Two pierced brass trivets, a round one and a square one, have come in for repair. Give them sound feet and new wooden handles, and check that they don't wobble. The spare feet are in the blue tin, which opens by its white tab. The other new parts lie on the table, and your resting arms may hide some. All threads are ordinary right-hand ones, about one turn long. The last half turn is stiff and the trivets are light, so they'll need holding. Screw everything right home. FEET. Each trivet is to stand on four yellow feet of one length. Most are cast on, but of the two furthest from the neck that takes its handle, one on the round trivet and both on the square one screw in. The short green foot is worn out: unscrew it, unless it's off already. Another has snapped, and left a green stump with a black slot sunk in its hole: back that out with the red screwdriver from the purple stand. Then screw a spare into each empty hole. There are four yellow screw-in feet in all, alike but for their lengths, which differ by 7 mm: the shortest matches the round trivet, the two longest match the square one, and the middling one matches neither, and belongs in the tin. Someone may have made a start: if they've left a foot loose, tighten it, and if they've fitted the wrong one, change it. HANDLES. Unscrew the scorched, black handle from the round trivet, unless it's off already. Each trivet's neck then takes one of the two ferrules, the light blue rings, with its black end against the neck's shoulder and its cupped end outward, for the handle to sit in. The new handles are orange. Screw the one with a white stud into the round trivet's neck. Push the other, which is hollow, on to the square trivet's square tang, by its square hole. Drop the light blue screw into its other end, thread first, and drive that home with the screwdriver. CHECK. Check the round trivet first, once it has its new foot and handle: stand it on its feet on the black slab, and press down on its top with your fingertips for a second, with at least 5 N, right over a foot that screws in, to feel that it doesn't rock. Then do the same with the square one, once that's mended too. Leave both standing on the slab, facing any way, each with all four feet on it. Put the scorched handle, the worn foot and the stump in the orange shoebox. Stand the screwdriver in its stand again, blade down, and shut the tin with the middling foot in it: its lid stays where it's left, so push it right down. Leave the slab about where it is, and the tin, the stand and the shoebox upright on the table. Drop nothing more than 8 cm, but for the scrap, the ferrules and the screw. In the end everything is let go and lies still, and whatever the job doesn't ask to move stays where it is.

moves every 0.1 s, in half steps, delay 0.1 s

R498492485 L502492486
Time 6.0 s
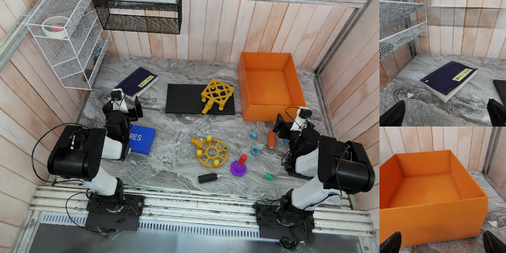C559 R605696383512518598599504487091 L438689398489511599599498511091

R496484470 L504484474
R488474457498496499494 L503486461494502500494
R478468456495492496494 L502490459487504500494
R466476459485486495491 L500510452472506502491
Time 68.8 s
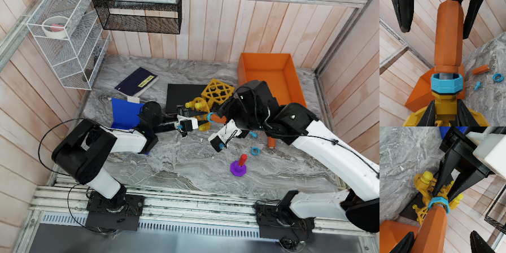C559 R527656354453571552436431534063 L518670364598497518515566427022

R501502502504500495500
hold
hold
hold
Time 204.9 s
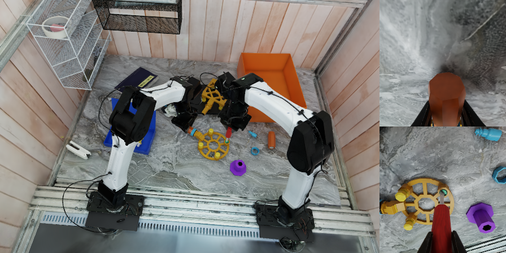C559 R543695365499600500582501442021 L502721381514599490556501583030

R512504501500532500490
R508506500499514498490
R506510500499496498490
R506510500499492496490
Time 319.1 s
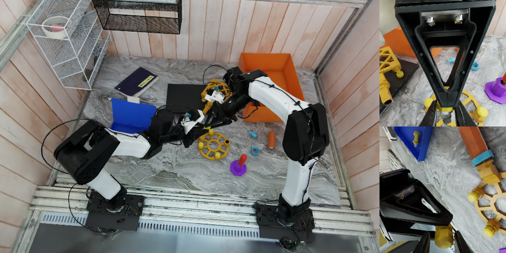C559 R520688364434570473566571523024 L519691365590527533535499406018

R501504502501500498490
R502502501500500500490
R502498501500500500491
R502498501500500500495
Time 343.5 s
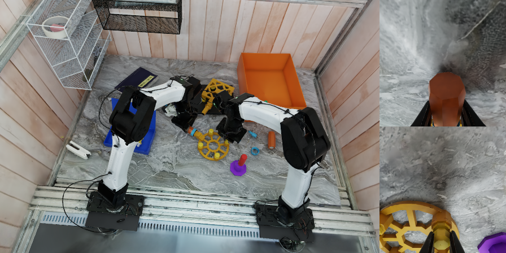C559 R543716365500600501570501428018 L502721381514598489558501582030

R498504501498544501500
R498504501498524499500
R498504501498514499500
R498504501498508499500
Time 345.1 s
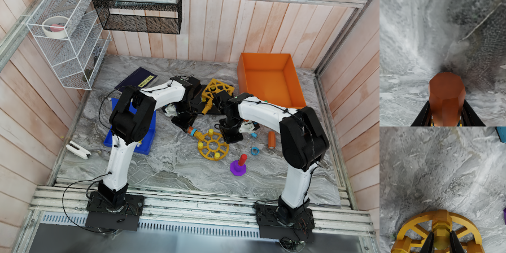C559 R543716365500600501523501403018 L502721381514598490557501582030

R500502500500510500500
R500500500500506500500
R500500500500504500519
R500500500500502500519
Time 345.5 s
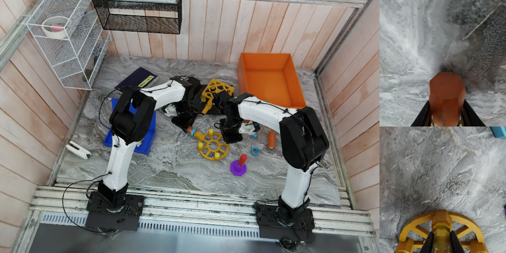C559 R543716365499600500518501402025 L502721382514598490557501582030

R502502501501498498512
R506502502
R505502504
R505500504
R505500504503448497500
R505500504504398495500
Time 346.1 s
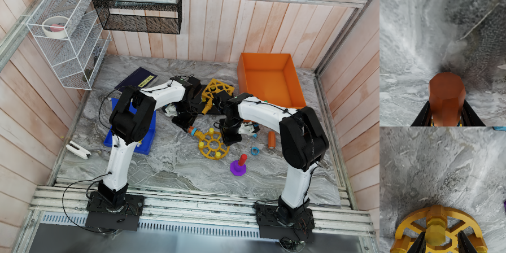C559 R542716364498600500521500402037 L502721382515598490556500583030

R506500502504358495500
R506498502504336495500
R506498502504326495500
R506498502504320495500
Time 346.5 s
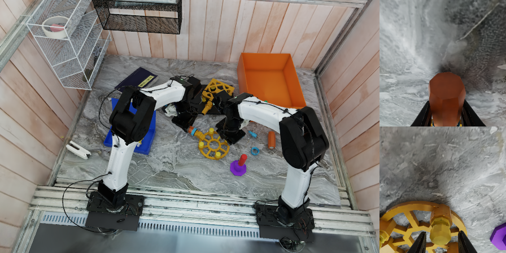C559 R542716364498600500579501439037 L502721382515598490556500583030

R505498504504318495500
R505498504504318495500
R503498503504316495500
R503498505506316495500
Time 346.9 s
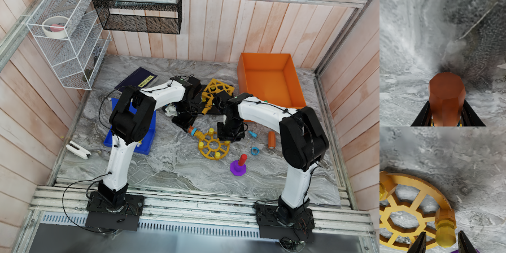C559 R542716364500600499598501520037 L502721382515598490557500582030

R501498504505316497500
R501498504503316497500
R499498504503316497500
R499498504503316497500
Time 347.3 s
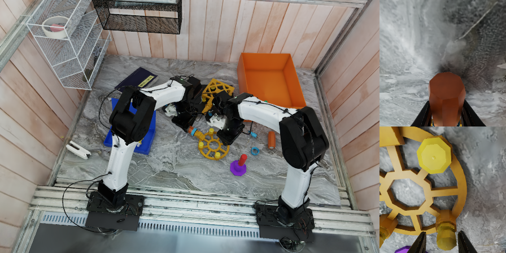C559 R543716364501600500547500588037 L502721382515598490557500582030

R497498503502316499500
R497498503502316499500
R495498503502314499500
R496498501502314499500
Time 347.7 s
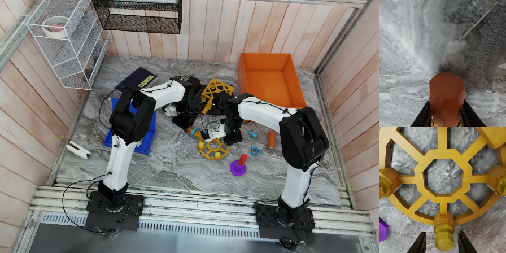C559 R543716364502600501463500593037 L502721382514598490557500582030

R495498503502364501500
R496498501501416502500
R496498501501456502500
R496498501501478502500
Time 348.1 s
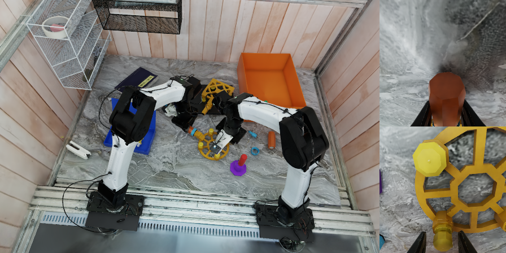C559 R544716364502600501421501561037 L502721382514598490557500582030

R496498501501488504500
R496498501501492504500
R496498501
hold
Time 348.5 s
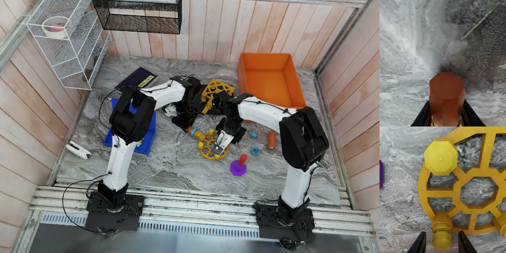C559 R543716364501600502417500556037 L502721382514598490557500582030

hold
hold
hold
hold
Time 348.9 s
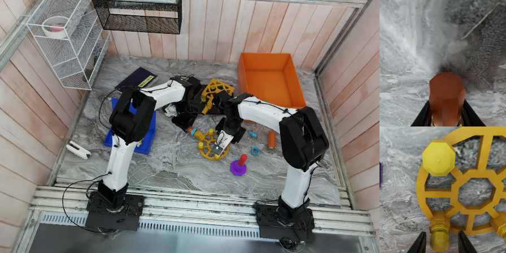C559 R543716364500600501417499556037 L502721382514598490557500582030

hold
hold
R507498498501504498500
R509498498
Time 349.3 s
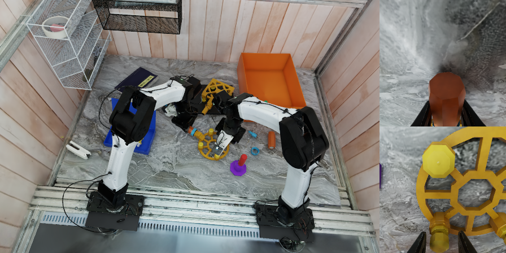C559 R543717364500600501417499556037 L502721382514598490557500582030

R507496498502504499495
R504494499502504499495
R504494501504502499493
R503494503502502499493
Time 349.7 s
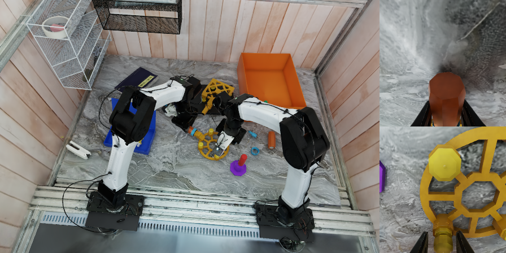C559 R543717363500600501417500556030 L502721382514598490557500582030

R503496503502502499493
R503496505502502499493
R503496505502502499493
R503496503502502499493
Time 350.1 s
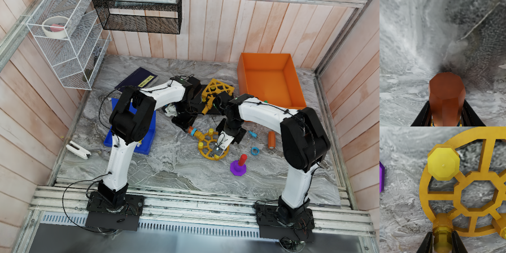C559 R543716364499600502418499557020 L502721382514598490557500582030

R502496499501500498493
R502498499501500498493
R502498499501500498495
R504498499501502498495
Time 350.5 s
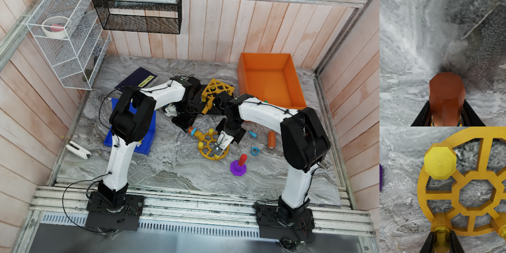C559 R543716364499600502418498557018 L502721382514598490557500582030

R504498499500548500506
R502500499499594502500
R502500499499632504500
R502502499499654504500
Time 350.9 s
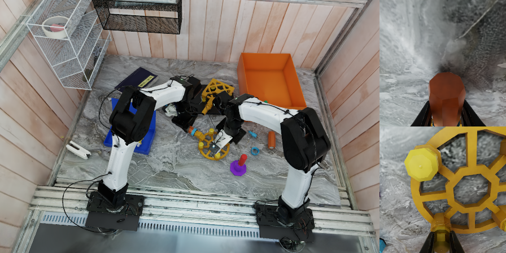C559 R543716363500600502437498578018 L503720382515598490558500582030

R502502499498668506500
R502502501498676506500
R504502501498680506506 L497500497
R504502501498682506500 L496500499
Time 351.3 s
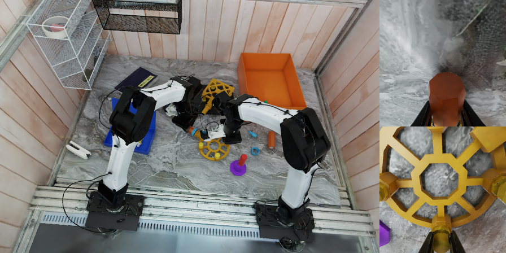C559 R542716363500600502509498600019 L503720382515598490559499581030

R504502501498682506500
R504502499496678505500
R504502499497634503500
R504502499497588503500
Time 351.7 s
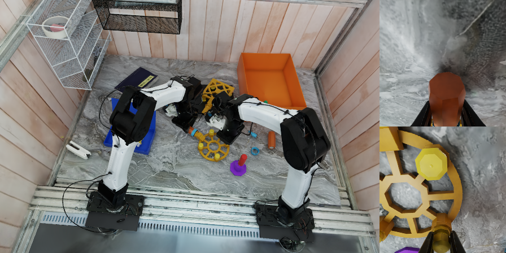C559 R542716364500600502577499564019 L503720381514598489559501581030

R502502499498548501500 L499500504
R502502499498526501500 L500500506
R502502499498514499500 L500500506
R502502499498508499500 L502500507
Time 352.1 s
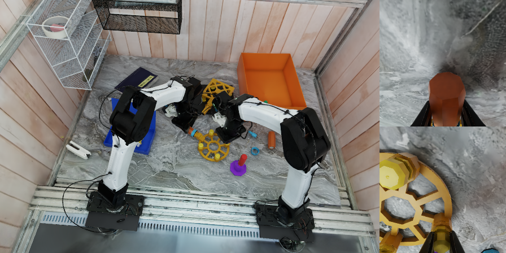C559 R542716364500600502587499549018 L502720381514598488558502582030

L502500507
L502500507
L502500507
L502500507
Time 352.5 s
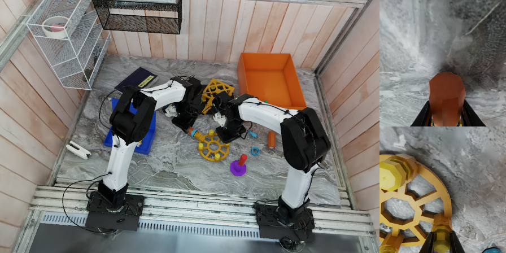C559 R542716364500600502588499547018 L502720381514598488558501582030

L500500506
L500500506
L500500506
R501502496 L501500504
R501502496 L499500504
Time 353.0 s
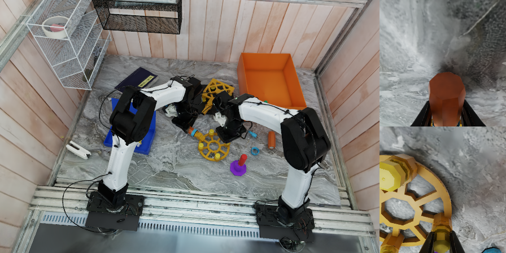C559 R543716364500600502589499546018 L503720381514598489558501582030

R499502496498544501500
R499502496497588503500
R501502496497582503500
R499502496498560501500
R499502498498534501500
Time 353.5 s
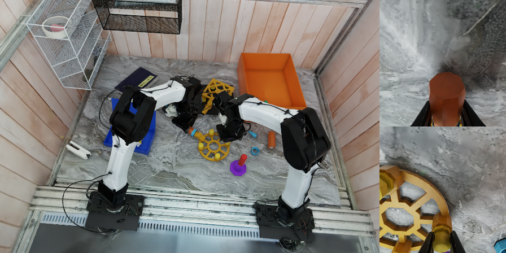C559 R543716364500600502598499517019 L502720381514598489558501582030

R499502496498518501500
R497504495498510501500
R497502495
R499504496
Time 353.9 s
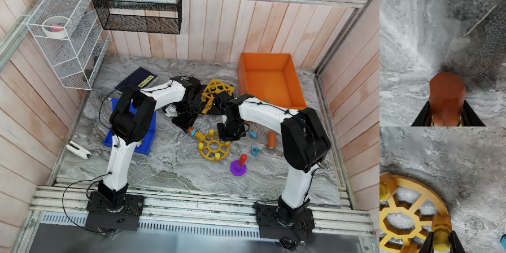C559 R543716365500600503600499509019 L502720381514598489557501582030

R499502496
R499502496
R499502496
R499502496
R499502496
R499502498
R501500498 L500500500499500502519
R502498499 L500500500499500502519
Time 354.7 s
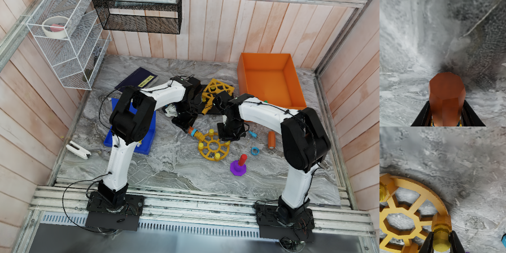C559 R543716365500600502600499508019 L502720381514598489557501582031

R502498499498498499519 L500490500500500500517
R497498512503496503519 L507480490498508499500
R492498521508496502511 L518466482501512502500
R490498528512496503500 L519456478504514507500
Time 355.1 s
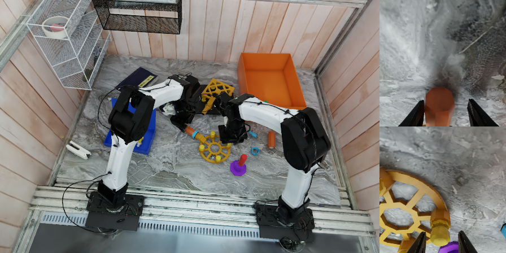C559 R545716360502600495600498507037 L500720385513599493552500586047

R488478532513496504500 L521434473511514520500
R488458532513496504500 L522418467516514530500
R503434526521496514506 L531424459516514532500
R523420515527494522506 L529440452514514531500
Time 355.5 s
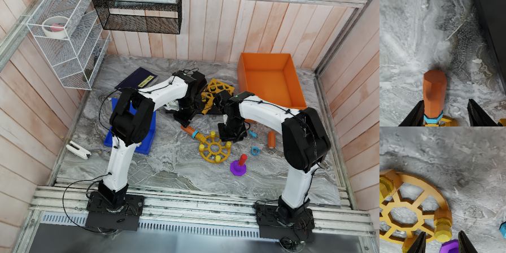C559 R543712363500600498600500508040 L504710385503600504553495585047

R558394502545492545508 L535468437514510537500
R575378499562488564505 L546486428516510544500
R585370502577484577506 L547504433514510544500
R575366514586478582500 L538526440510508543500
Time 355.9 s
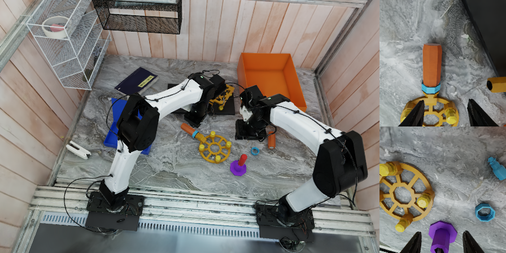C559 R560696358476595519597523505049 L514702379491598518555490583047

R553380520582474574500 L507546456503504538500
R534392518575468564500 L488546469501504534500
R508418515559466547500 L486536475498506527500
R493434510551468534500 L491534474497510524500
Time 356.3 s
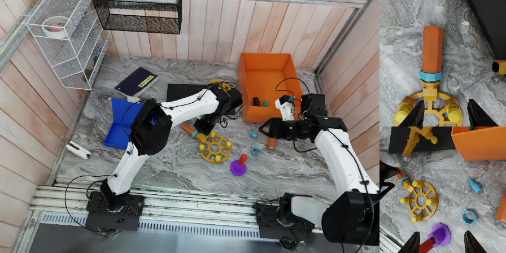C559 R573682360448572546584551516050 L516706377479595524553490584047

R483454508538474520500 L491534472491512522500
R481466507530480511500 L494534469488514519500
R487476509524488505500 L495530467487514517500
R491480510520492502500 L498526466487514515500
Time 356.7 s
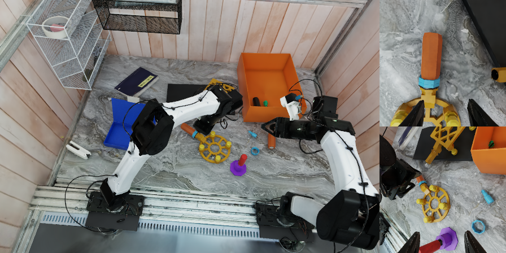C559 R571678359438563547578557528050 L515707378476594526553490584047

R495484511519494499500 L498524466487514515500
R497484512519494499500 L498526466487514515500
R497486512517496499500 L496524470487514515500
R499490510513496500500 L494518479490510512500
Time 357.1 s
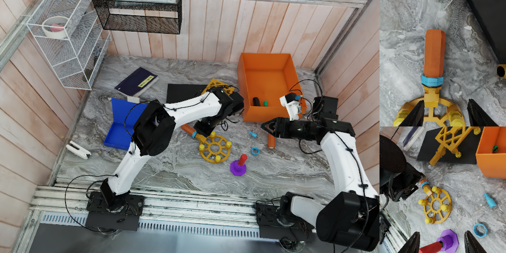C559 R570677360437560549577555532050 L516709375474593524555494583047

R500494506508498500500 L493508490492506506500
R501498504 L495500496
hold
hold
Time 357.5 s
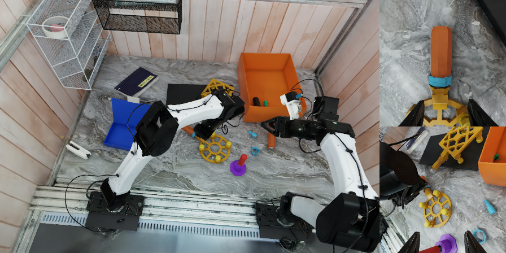C559 R570676361436558550576554535050 L515710374471593523558498581047

hold
hold
hold
hold
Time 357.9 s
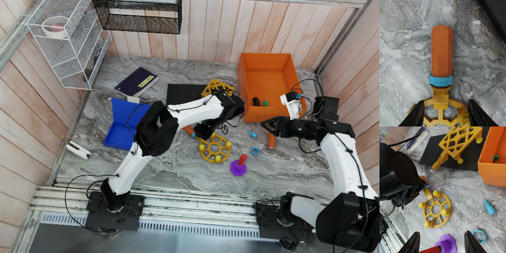C559 R570676361436558551577554535050 L515710373471593522558499581047

hold
hold
L504506495500502500500
L505516491498504499500
L506524487496506499500
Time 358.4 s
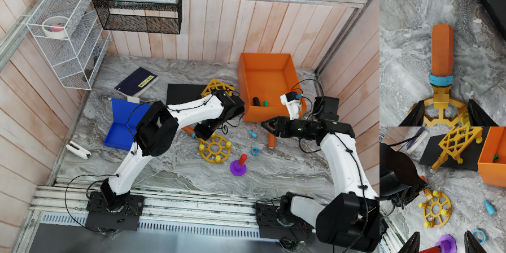C559 R570676361436558550577554535050 L515711373471593521558500581047

L510528486497508497500
L515518492499508496500
L515508498502506494500
L513508504502504494492
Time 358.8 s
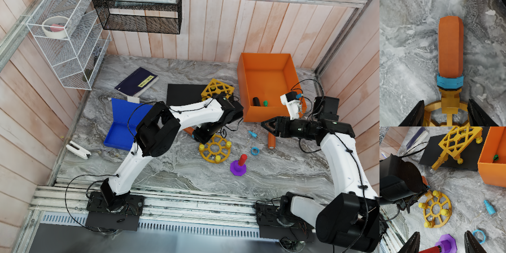C559 R570676361436558550577554535050 L515715370471594519561503580047

L509512505503502497492
L509518505503500497491
L507520504503500497495
L507518504
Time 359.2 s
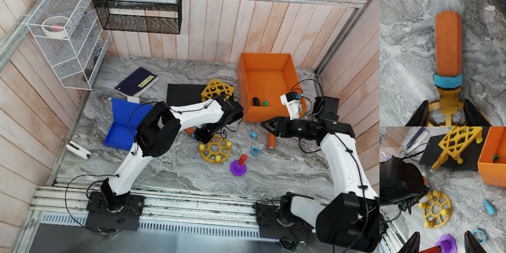C559 R570676361436558550577554535050 L515716371472594520561502579036

L507520504503500497495
L509520505503500497495
L507524504502500499492
L507526504502500499495
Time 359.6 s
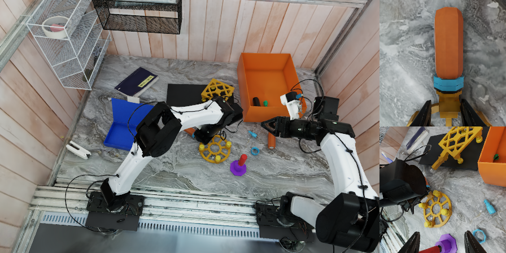C559 R570676361436558550576554535050 L515718371472594520561501579029

L507524504
L505520504
L505516504
L505514504
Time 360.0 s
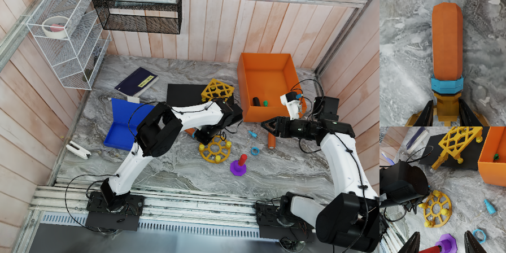C559 R570676361436558550576554535050 L515719371472594520561501579027

L504514501500500500473
L504514501500500500473
L502512501500500500479
L502512501500500500479
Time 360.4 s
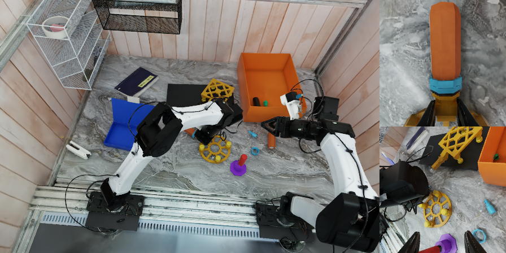C559 R570676361436558550576554535050 L515719371473594520561501579022

L502512501500500500479
L502512501
L502512501
L502512501
L502510501
L502510501
L502512501
L502512501
L502512501
L502510501
L502512501
L502512501
L502510501
L502512501
L502492501
L502474501
L502424501
L502374501
L503360497498522491490
L497364491497542482490
L486392483498570479490
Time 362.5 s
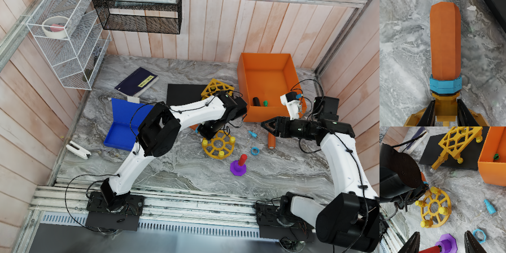C559 R570676361436558550576554535050 L518710372475595521566501575022

L495400488503588470490
L513404500514600460490
L527406514522604454490
L536410521534606456490
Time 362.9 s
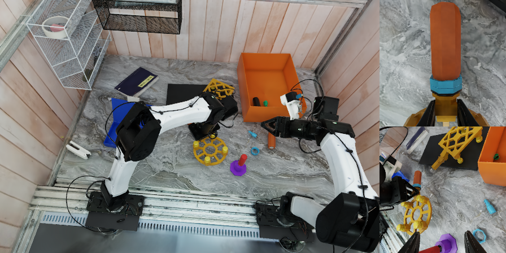C559 R570676361436558550576554535050 L514705366494597523591496540022

L541410524542606456490
L543408523552606459490
L547402524560606459490
L550396527570602462490
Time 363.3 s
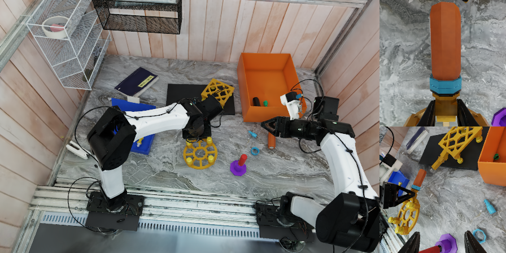C559 R570676361436558550576554535050 L513704365519594530598483491022

L552390528576600462490
R494496500493498504500 L552386530584596464490
R486494498483496509500 L552382530592592464490
R470484495464488525508 L552376530599586467490
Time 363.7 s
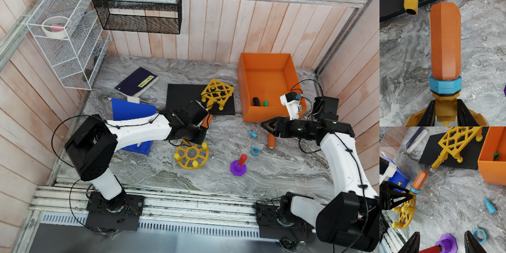C559 R570677360435560548576557532050 L514703364542583536581484443022

R456466495451484538508 L554370528603584468490
R438454490440478549508 L554364530612578468490
R427454479432476555500 L552356530616574467490
R423454471425474557506 L548352527622568469490
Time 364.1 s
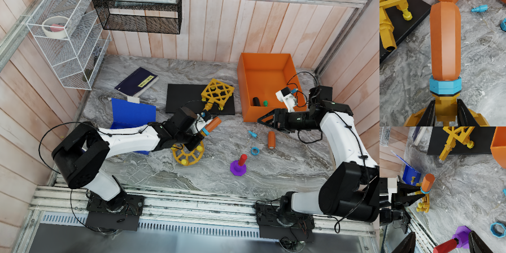C559 R565675363422557526562576518062 L515703364561568541551507414022

R424452467424476559500 L548346527627564471490
R424450467429478556500 L547342524634558471490
R424450467434482554500 L539348522637552474490
R431456471455488541500 L534354518636544476490
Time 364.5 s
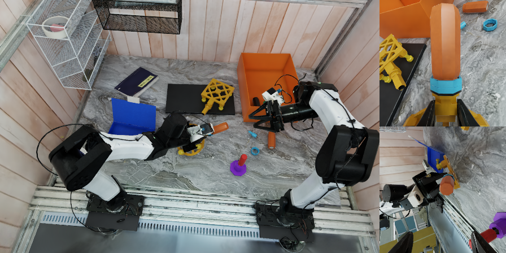C559 R555673361409541497541591492065 L518698364577545545524546414022

R437464479475492528500 L532356518636538477490
R452470486491498518500 L527354514628530477490
R463478491494500513500 L523350513618526474490
R477482493497502510500 L520348510600518471490
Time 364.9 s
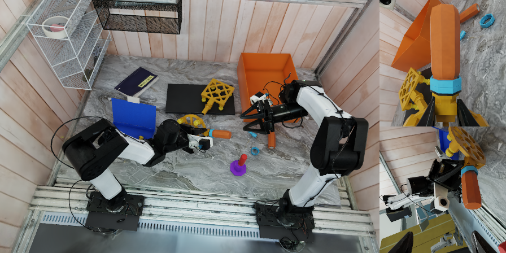C559 R547672359406532490533593482065 L520697364585527546507579439022

R487478496500502506500 L516356509582514470490
R489476495502502507500 L513368506563510471490
R490476493502500507500 L508382507548506472490
R490476493502500507500 L507392506537504473490
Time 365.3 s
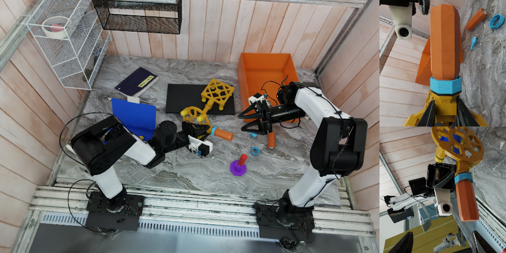C559 R547672359405531491532593481065 L522692365588515545506590457022

R490476493502498507500 L504398507533502474490
R492480493 L504402507528502475490
R495486494 L504406507528502475490
R499490498 L503410505526502476490
